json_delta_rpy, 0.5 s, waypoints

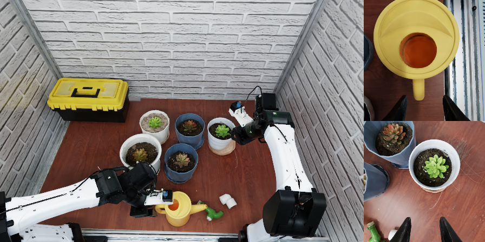R 356 -283 220, 40 25 -88, 50 -87 -2, 39. L 113 29 114, -3 -47 -88, -100 2 3, 46. Camera -108 -61 896, 62 0 -79, 1 -100 1

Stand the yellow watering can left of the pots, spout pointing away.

{"right": {"position": {"x": 0.0, "y": 0.0, "z": 0.1}, "grip": 0.42}, "left": {"position": {"x": 6.5, "y": -9.5, "z": -13.4}, "rotation": {"roll": -1.2, "pitch": -1.5, "yaw": 0.5}}}
